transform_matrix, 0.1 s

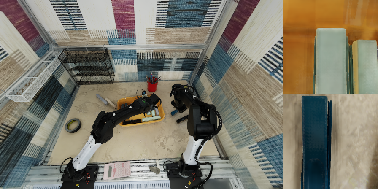R 385 -358 64, 11 -29 -95, -86 -50 6, 61. L 417 -110 66, 58 -7 -81, 12 -98 17, 25. Camera -50 -65 794, 63 0 -78, -2 -100 -1
right matrix: 0.491 -0.865 0.106 0.385 -0.815 -0.499 -0.294 -0.358 0.307 0.058 -0.950 0.064; gripper: 0.061
left matrix: 0.803 0.117 0.585 0.417 0.192 -0.979 -0.067 -0.110 0.565 0.166 -0.808 0.066; gripper: 0.025

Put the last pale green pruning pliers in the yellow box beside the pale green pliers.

right matrix: 0.471 -0.870 0.148 0.400 -0.818 -0.493 -0.296 -0.364 0.330 0.018 -0.944 0.038
left matrix: 0.809 0.120 0.575 0.420 0.206 -0.975 -0.087 -0.112 0.550 0.189 -0.813 0.042; gripper: 0.000
